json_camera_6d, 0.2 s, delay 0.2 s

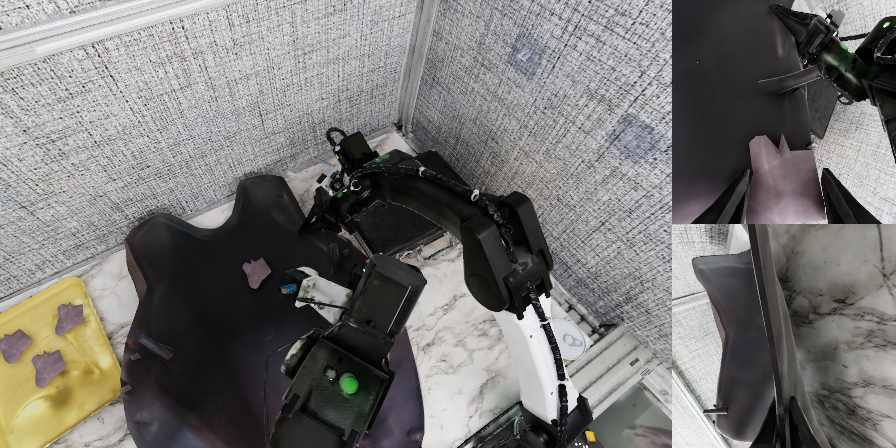R -64 16 746, -78 52 35, 61 50 62, 8. L 45 95 548, 10 -23 97, 32 -92 -25, 51. Camera 752, -1 -53 -85
{"right": {"position": [-0.064, 0.016, 0.746], "rotation": [-0.150, -0.696, 0.703, 0.607, 0.496, 0.621], "gripper": 0.008}, "left": {"position": [0.045, 0.095, 0.548], "rotation": [-0.943, -0.331, 0.018, 0.316, -0.915, -0.249], "gripper": 0.051}}

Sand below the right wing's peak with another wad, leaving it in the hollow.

{"right": {"position": [-0.064, 0.016, 0.746], "rotation": [-0.150, -0.696, 0.702, 0.607, 0.496, 0.621], "gripper": 0.001}, "left": {"position": [0.034, 0.089, 0.540], "rotation": [-0.857, -0.495, -0.146, 0.514, -0.845, -0.150], "gripper": 0.011}}
